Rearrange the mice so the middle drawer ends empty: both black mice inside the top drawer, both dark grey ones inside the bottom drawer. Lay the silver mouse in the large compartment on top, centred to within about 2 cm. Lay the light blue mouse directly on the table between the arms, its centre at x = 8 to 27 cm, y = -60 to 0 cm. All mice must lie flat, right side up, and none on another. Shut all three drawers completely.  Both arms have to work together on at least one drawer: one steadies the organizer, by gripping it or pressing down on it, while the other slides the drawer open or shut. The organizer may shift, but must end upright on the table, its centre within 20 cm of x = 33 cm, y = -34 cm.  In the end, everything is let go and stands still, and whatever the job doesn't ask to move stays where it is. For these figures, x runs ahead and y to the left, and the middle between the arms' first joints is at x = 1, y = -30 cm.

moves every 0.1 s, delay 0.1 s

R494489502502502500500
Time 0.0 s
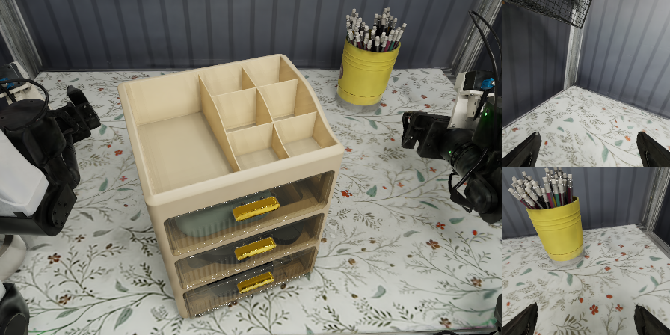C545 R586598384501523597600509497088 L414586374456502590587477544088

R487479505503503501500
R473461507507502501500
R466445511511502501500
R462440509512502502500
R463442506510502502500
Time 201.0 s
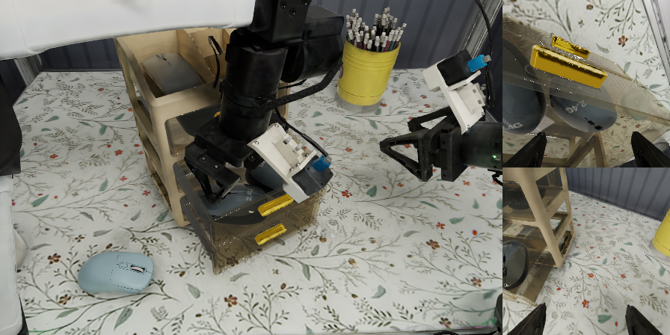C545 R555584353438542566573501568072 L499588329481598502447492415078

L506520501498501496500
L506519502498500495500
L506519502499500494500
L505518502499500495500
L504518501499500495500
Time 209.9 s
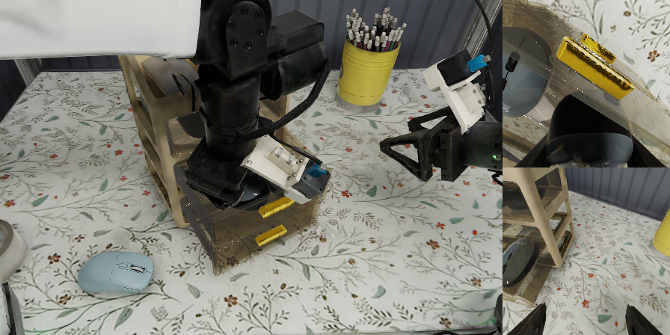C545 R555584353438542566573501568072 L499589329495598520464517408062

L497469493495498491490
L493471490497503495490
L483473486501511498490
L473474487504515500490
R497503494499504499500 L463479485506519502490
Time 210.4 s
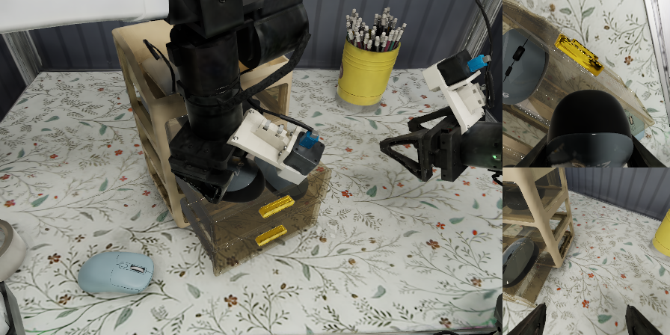C545 R555584353438542566573501568072 L496581325502599510465510407062

R493506488497507498500 L457486484506521503490
R491509484496510498500 L457493485505520505490
R487506480497510498500 L461495490504519505490
R484506477497511499500 L466496493503518505490
R481505475498511499500 L467497493503518504490
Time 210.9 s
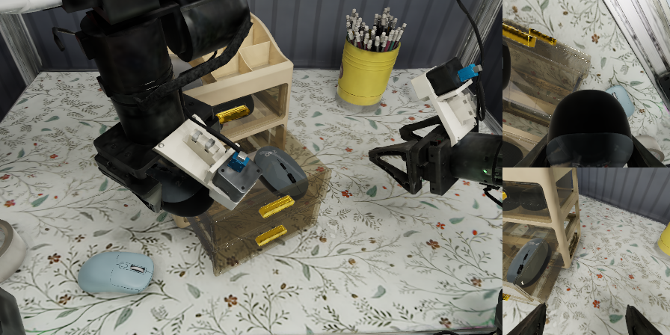C545 R548583346439541568574498567072 L482576316503599510444510418062

R490505483498512499500 L473498495503515504490
R492506488498516499500 L479497498504510502490
R491507489499518499500 L485497502504505501490
R483505484501517500500 L487499503504502501490
R494503494502518500500 L489499504504501501490
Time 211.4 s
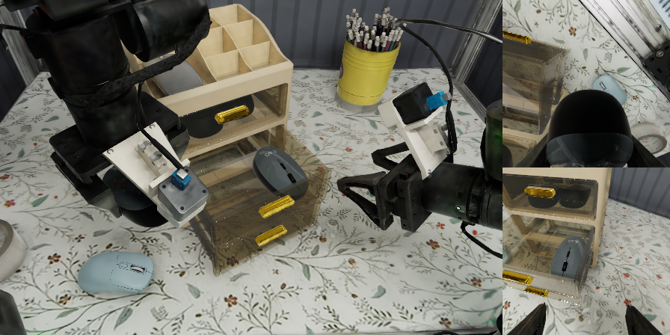C545 R534584332437542566572499570072 L474575312502600509433508426062

R495499502504523504500 L492499504504500501490
R489494503507525508500 L494500505504500501490
R476492494508522511500 L496500506504500501490
R486490500507520511500 L496500506505500501490
R486485502507518514500 L496500506505500501490
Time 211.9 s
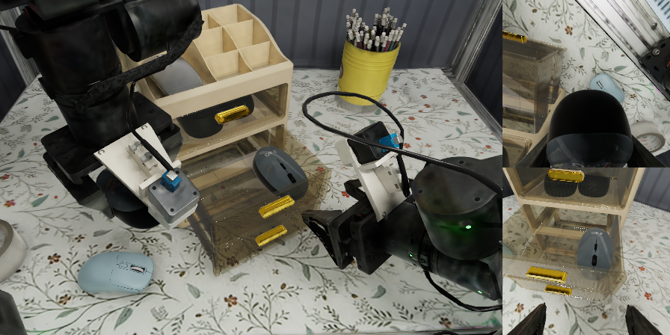C545 R524590324446543572578494562072 L473575312502600508432507427062

R481480499507515516500 L496500506505499501490
R469483490507511514500 L498499507504499501490
R476485493505509511500 L499499507504499500490
R476485506504507511500 L500500505
R474487516504504510500 L501500504
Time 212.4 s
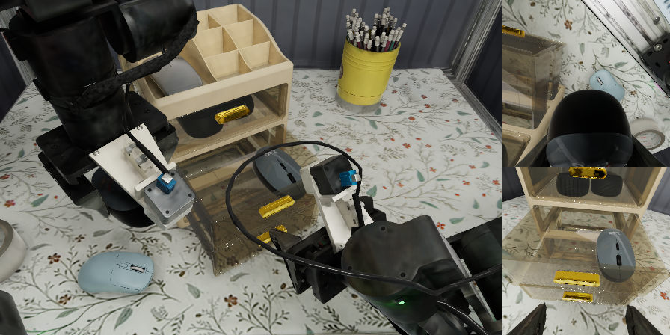C545 R516592321450537579583494555072 L471575312501599511432509427062

R468493526504502507500
R465495531503499505500
R471487523503498507500
R470482524502497507500
R471482529502498506500
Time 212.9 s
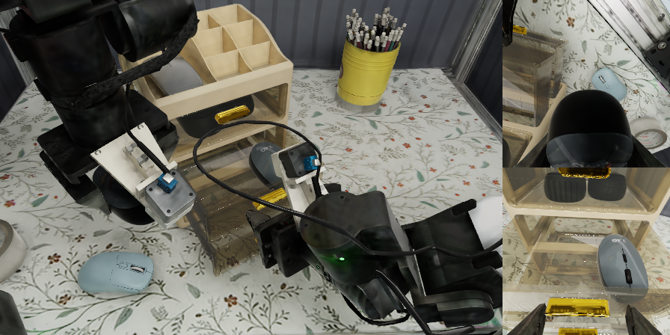C545 R508595330453535581585494552072 L471575313501599513433510427062

R472486533502498504500
R473489536502499503500
R473490536502499503500
R477490530502499503500
R480490525502499503500
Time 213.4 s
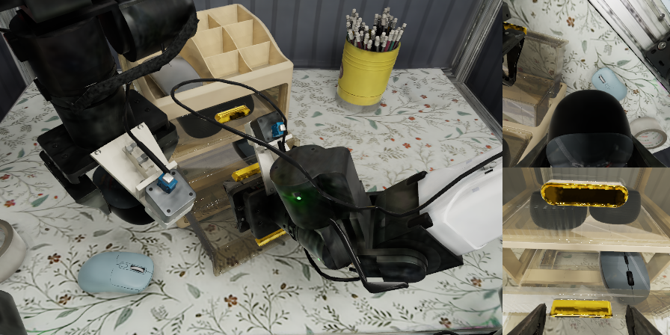C545 R501594342454535581586495551072 L471575313501599513433510427062

R484490522502500503500
R485491520502500503500
R487491519502501503500
R490491512502501502500
R492491508502501502500
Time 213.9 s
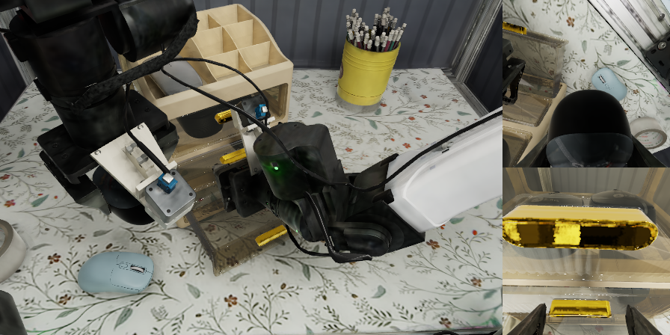C545 R496594351454535581586496551072 L471575313501599513433510427062

R499494502502502501500
R505499499501503500500
R510498491500501498500
R515498485499499496500
R527496482498497495500 L515502505500501498490
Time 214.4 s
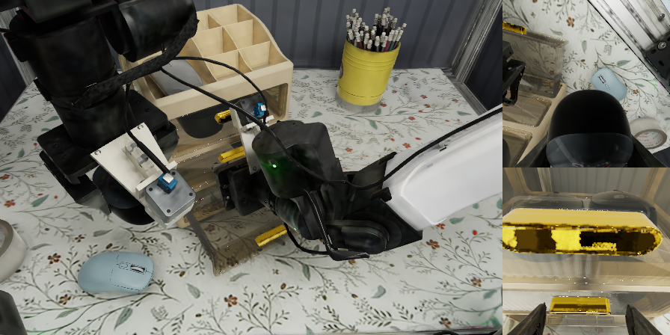C545 R497594350454536581586495551072 L471575313501599513433510427062

R536495484496495495500 L528505510501501496490
R538499487495494494500 L536506513501501494490
R538502490494494493500 L544510514500501494490
R537505490493493493500 L548511514500502494490
R539508489493492492500 L551513513500503494490
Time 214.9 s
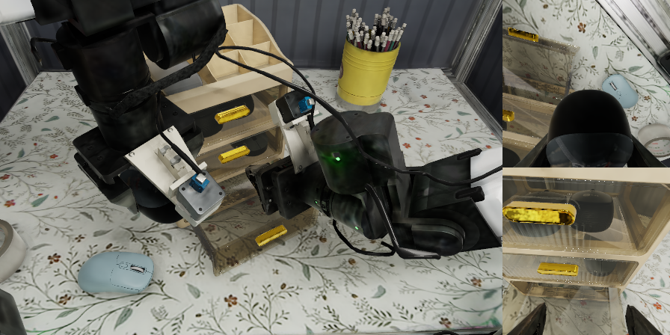C545 R510590345450539577583496556072 L479579316502599512432510427062

R527509491494493493500 L539508510500502494490
R525508490494492494500 L538508511500503494490
R527507490494490494500 L541508512499504495490
R533504489494489496500 L546513513498505496490
R536498492496488499500 L548518515497506497490
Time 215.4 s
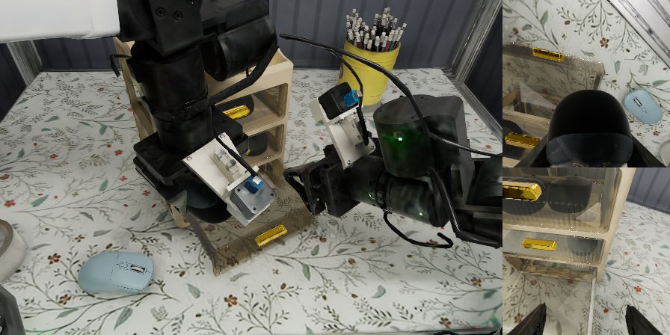C545 R523589344447545572579497561072 L492584321505599510430511429062

R534499491496485500500 L545520516496505498490
R527503491496485499500 L538515515497505498490
R524504493497485499500 L532512513498505498490
R523503496497485500500 L527509512498505497490
R525502500498487501500 L524507512498504497490
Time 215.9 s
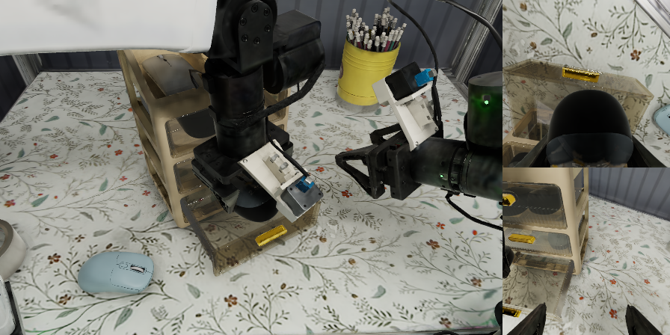C545 R540585347442543569576500565072 L504592328505600506427508432062

R521498500500489502500 L520506510498503498490
R512493499502489502500 L515504508499503498490
R507491499503490502500 L511502506
R506489501503492501500 L509501506
R505487502504494501500 L509501505
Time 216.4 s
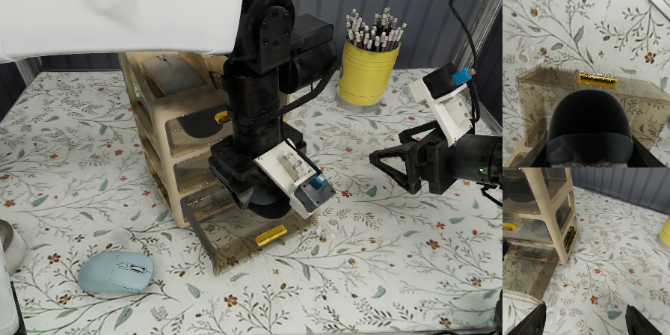C545 R551587350439544566574502567072 L508594330507600505426508434062

R505488503503496501500 L509502504
R504490502503497501500 L508502503
R504491503 L508501503
R504491503501498500500 L507500503
R505492504501499500500 L507500502
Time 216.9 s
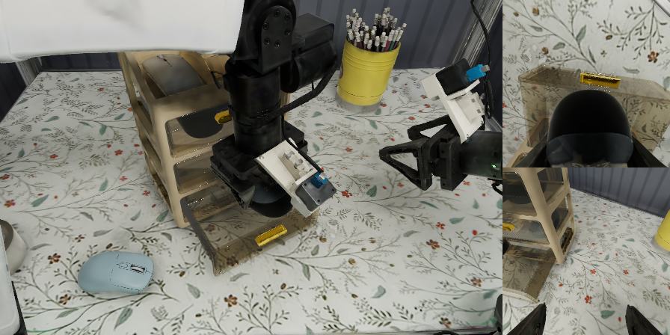C545 R554586351438542566574502568072 L509595331507600505425508434062

R504491503 L505501501
R501492502 L503501500
R499492501
R498492501
R498492500
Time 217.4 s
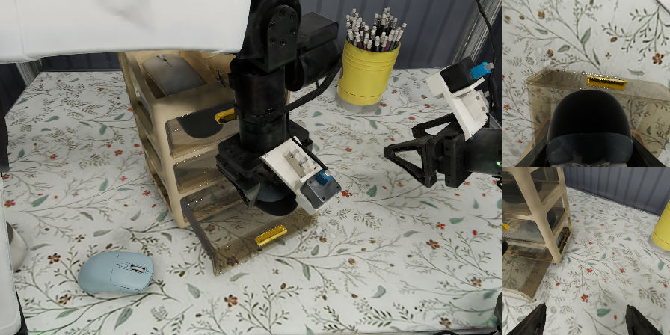C545 R556586352439543566574502567072 L511595332508600504425509435062

R498492501
R499493501
R499496500
hold
hold
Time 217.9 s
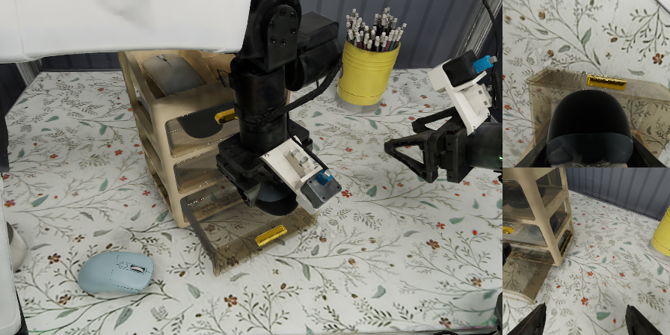C545 R556584353438542566573501568072 L511595332508600504425509435062

hold
hold
hold
L498501500501492502490
L497501500503484504490
L497501501506478505490
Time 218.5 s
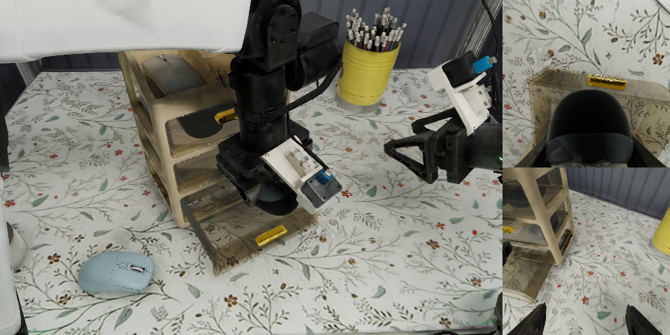C545 R556584352438542566573501568072 L511595332508600504427509433062

L496501503508474505490
L496502503509473505490
L496502505509471504490
L495504507510471503490
L495506508511471503490
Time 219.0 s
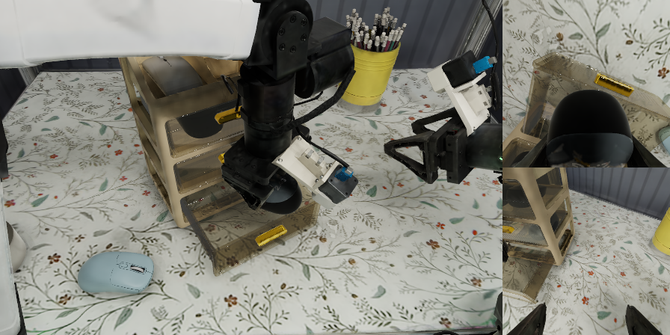C545 R556584352438542566573501568072 L511595332501599512448511416062

L494508508512470503490
L493510509513470503490
L491513511514470502490
L490515512514471502490
L491515512510479503490
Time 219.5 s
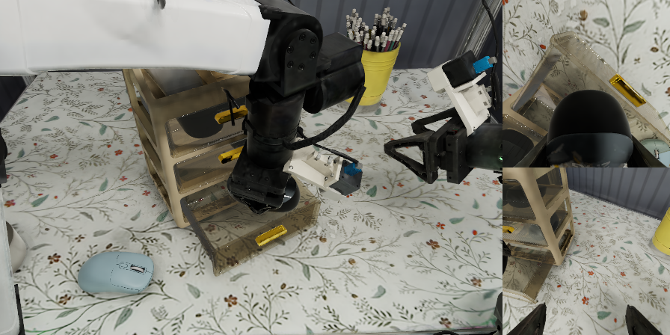C545 R556584352438542566573501568072 L510597334494598520474518405062

L494513511506487503490
L496518510500500506490
L496522509496509509490
L497526511494516509490
L499528512493519509490
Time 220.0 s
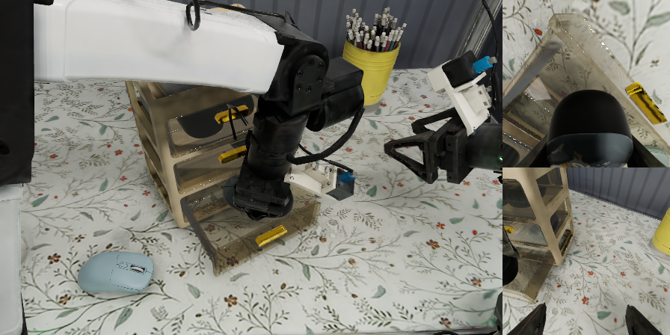C545 R556584352438542566573501568072 L509604337485597521482518403062

L501517513498522506490
L504506514504525504490
L503502515507526502490
L500504515508527503490
L497510510505527503490
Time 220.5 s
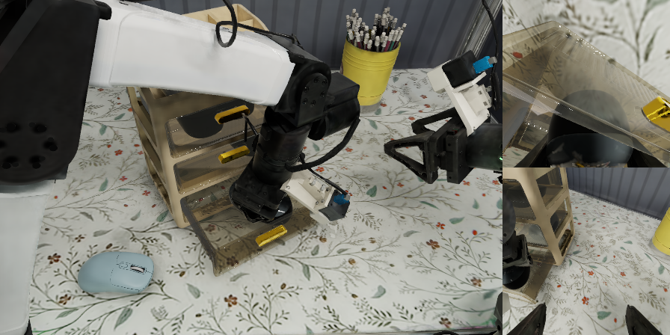C545 R556584352438542566573501568072 L510611340484597521456512411062

L497511506503528501490
L503505508502528497490
L508498509501527493490
L512496508499526490490
L511497506497524488490
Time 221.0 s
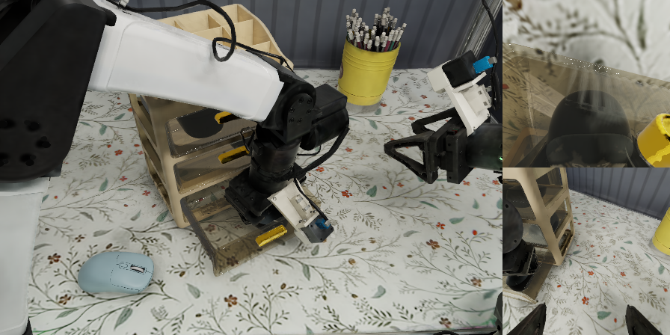C545 R556584352438542566573501568072 L510617341492597523429511430062

L508498505497518489490
L504499504497513491490
L503498502499508494490
L502498501500505496490
L501498500501503497490
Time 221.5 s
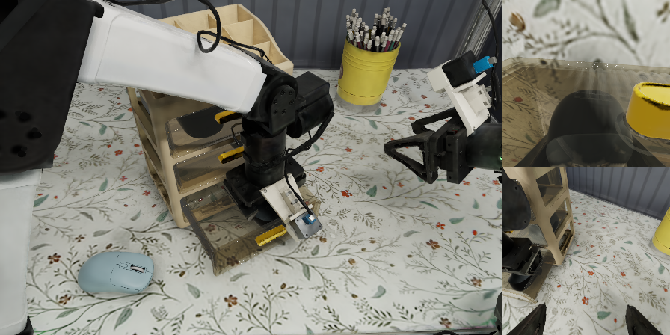C545 R556584352438542566573501568072 L511617342504598518419513443062

L501498500501502497490
L501498500501501497490
L501498500501501497490
L501498500501500497514
L501499500501500498510
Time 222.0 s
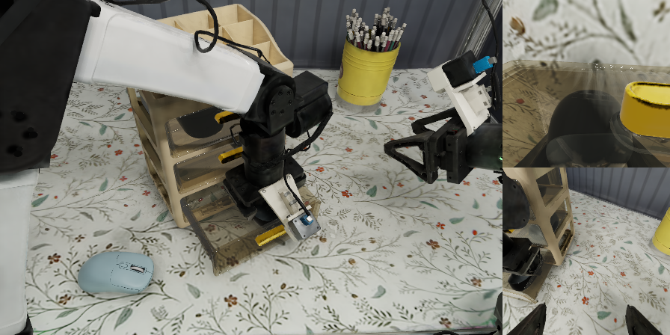C545 R556584352438542566573501568072 L511617341505598518418515445063

L500499501501500499506
L497500500
L497500500
L497500500
L498500500
L498500500
L498500500
L496487493499496502500
L494474486499493502500
R498501502500506500500 L489464479499491502500
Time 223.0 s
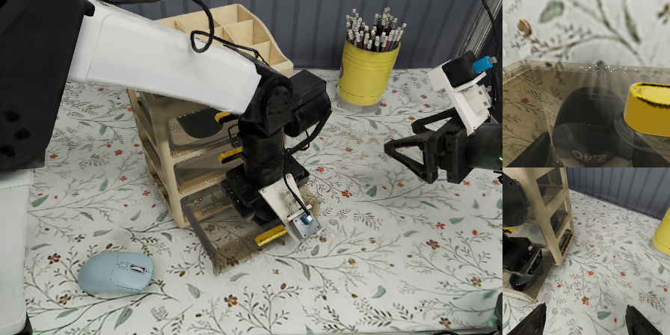C545 R556584352438542566573501568072 L511616341507598518419516444071

R496501504501512500500 L485457477499490501500
R495502506501516500500 L483458475499491501500
R487504504500517500500 L477463476498489502500
R480505504499517501500 L472468477498488502500
R474507503499516501500 L468471478497488502500
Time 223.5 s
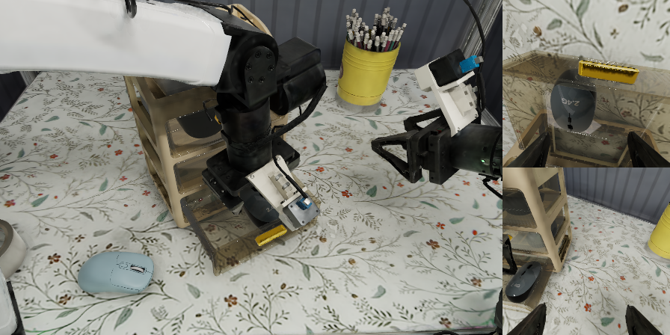C545 R550582352443540571577498563072 L506601334507598518425517436071

R475503503501517502500 L464475476496488503500
R476498503502517503500 L463478475495487504500
R475494503504517504500 L463481474494487504500
R486493505504515504500 L471489480495490504500
R484490503506515506500 L471489479495489504500
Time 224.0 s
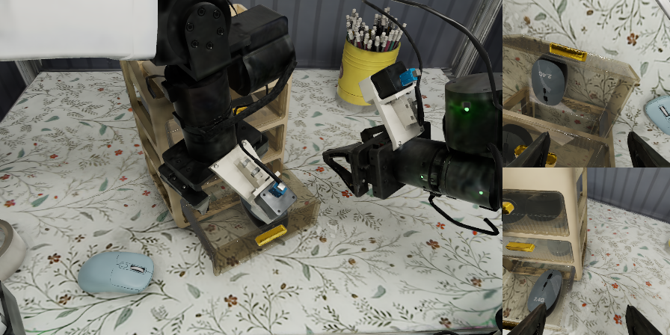C545 R533584347446542573580499560072 L494589326505598517434516426071

R480488500507514508500 L469489478494488505500
R468486493507511510500 L465486475494486505500
R479486498506510509500 L471488479495489504500
R481491498506511508500 L471488479495489504500
R478491494506510509500 L470488478494488505500
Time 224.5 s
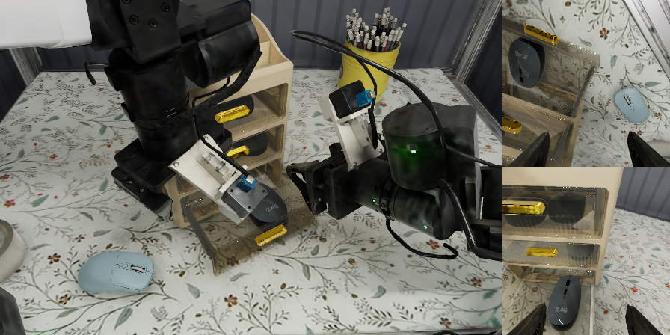C545 R522586343450538578584498555072 L484583319501599514443512419071

R471494488506508509500 L469487477494487505500
R478494492505508508500 L474489480495489504500
R484492496505508507500 L479491483496491503500
R487492498504507506500 L483493487496492503500
R487496496503505504500 L486494489496493503500
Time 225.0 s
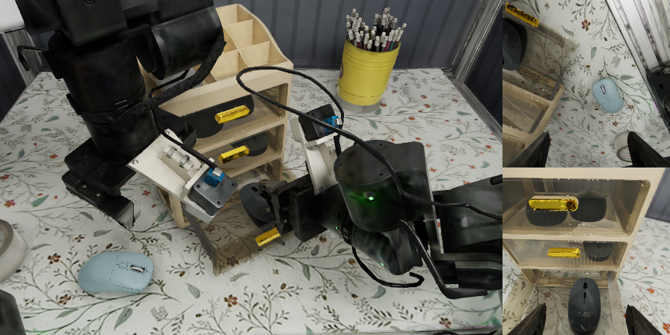C545 R513589337452534581585498552072 L475578314498599511452509413071

R489498496503504502500 L488495491497494502500
R491498496503504502500 L491495492498495502500
R493497497502503502500 L493495493498496501500
R494498498502503502500 L494495495498496501500
R494498499501503502500 L496495496499497500500
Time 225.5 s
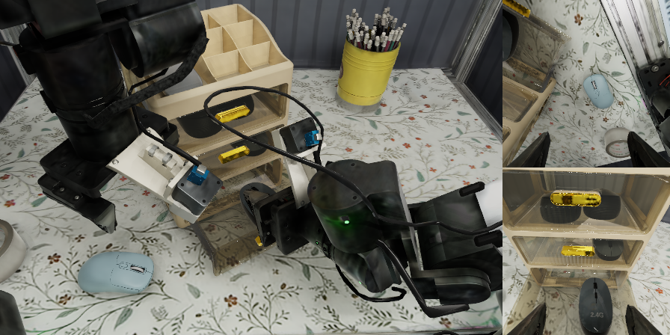C545 R508590334452533581586496552072 L472577311497599510456507410071

R493500499501502501500 L497495497499497500500
R493501498 L498494497
R495500499 L498495498
R497498499 L499496498
R498496501501502502500 L500496499
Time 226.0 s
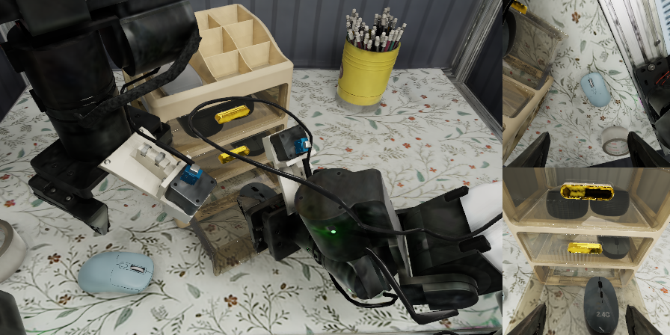C545 R506592333452534581585495552072 L470576311496599509457507410071

R499495501501502502500 L501496499
R499496501 L501496499
R499496501 L501496499
R499497501 L501496500
R500498500 L502497500
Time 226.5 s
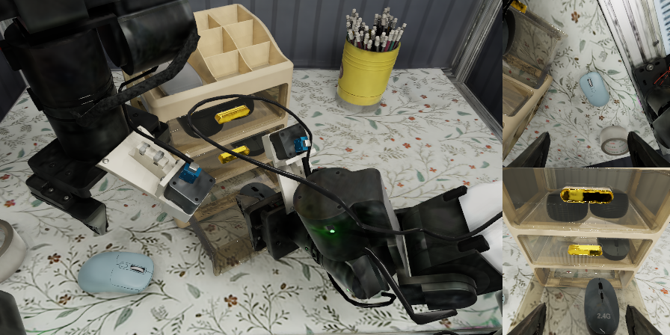C545 R506591334453533582586496551072 L470575310496600509458507409071

hold
hold
hold
hold
hold
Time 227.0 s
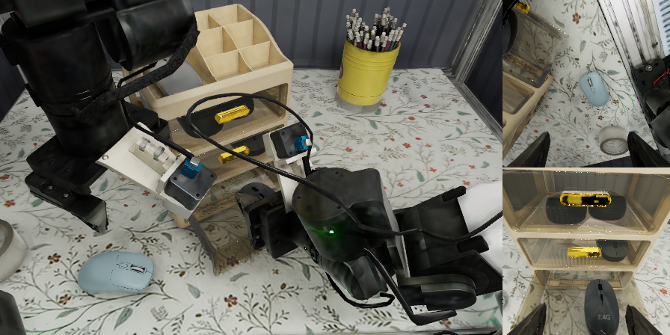C545 R506590334453532583586496550072 L470575310496600509459507409071

hold
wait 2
R491500510500498499500
R483500520500497499500
R477500529500497500500
R476500532500497501500
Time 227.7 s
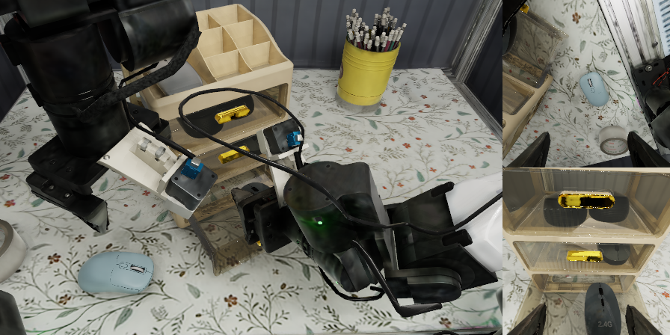C545 R504591337454532583587496549072 L470575310496600509459506409071

R478499529500497501500
R480498528500498501500
R483498522
R486499516
R491501508500497500500
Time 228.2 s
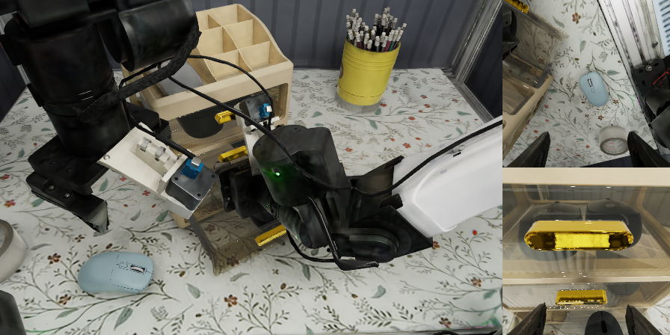C545 R497591349456532584588497547072 L470575310496600509459506409071

R494501504500497500500
R496500502500497500500
R497500502
R497500502500497499486
R497500502500498499486
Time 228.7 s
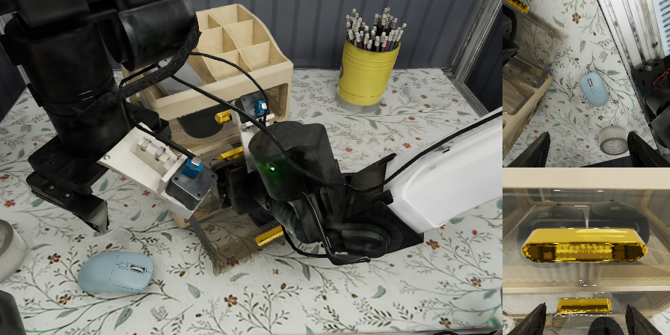C545 R496592350455532583587497548068 L470575310496600509459506409071

R498500501500498499493
R498501500
hold
hold
R500501500500500500487
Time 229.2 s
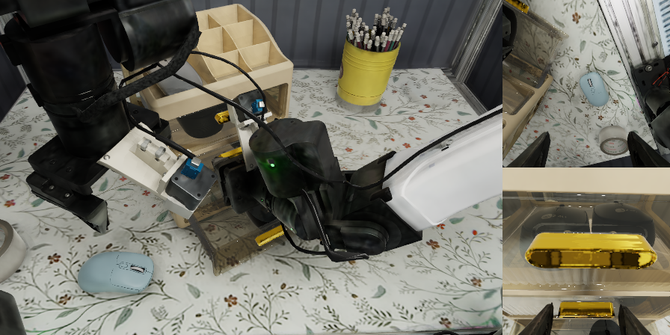C545 R495592350454533582586496550058 L470575310496600509459506409071

R501500500500500500487
R501500500500500500493
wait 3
R501500500500500500506
hold
R511503490500502499500
R522505479499504499500
R525506479499505498500
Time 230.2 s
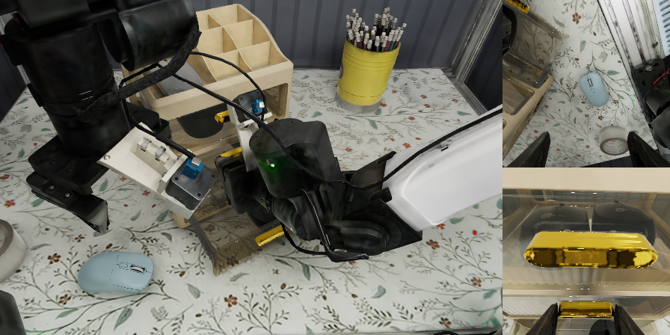C545 R496592350454533582586496550050 L470575310496600509459506409071

R529507473499506498500
R531507471499506498500
R530507474500507497500
R531507471500506497500
R531506470500506498500
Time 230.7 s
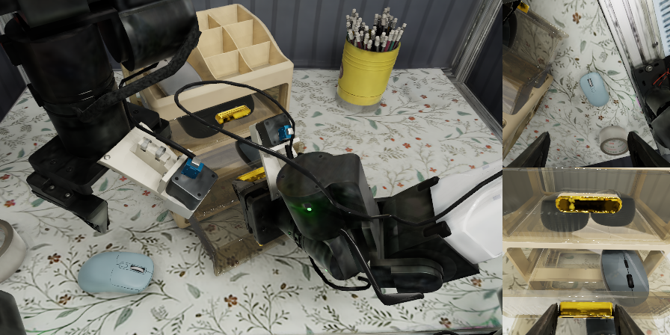C545 R503592338453532582586496551050 L470575310496600509459506409071

R529506475500506498500
R526505478501505498500
R523504480501504498500
R521503481501503499500
R518502484501503499500
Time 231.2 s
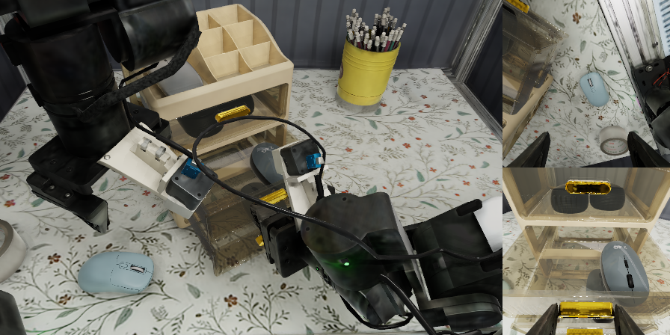C545 R509592327453532582586496551050 L470575310496600509459506409071

R513502491
R510502495
R508499498501503499522
R508497500501504499522
R513500494500501495514 L512502508502505498507
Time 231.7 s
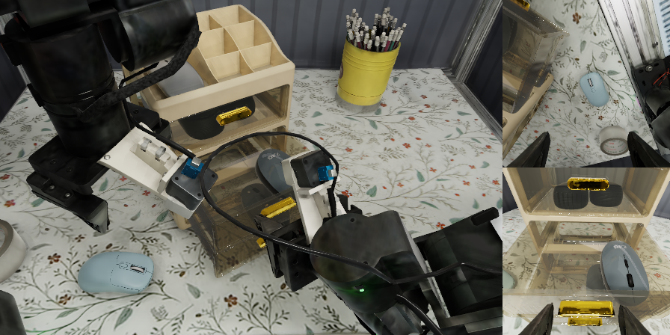C545 R511592324453532582586496550064 L470575310496600509459506409071

R518503487500499491500 L525504517504509497507
R518504485500497490500 L528504519504511497505
R525504494498495490500 L534504523505513497500
R533504504497494490500 L536503525506514497500
R538505507495491490500 L539502527506515497500
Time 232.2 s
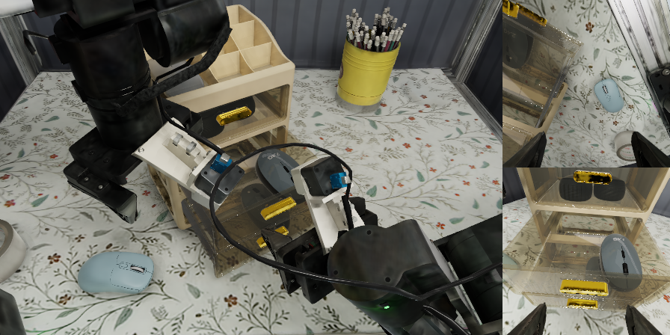C545 R515591321451536579583494555072 L478576316499599511452509413078

R529511504496492489500 L528502521505512498500
R526510505495491489500 L528502521505512498500
R526506509495491491500 L530501522506514498500
R532501513494491494500 L536502525506515498500
R533498515495491496500 L536505525505515499500
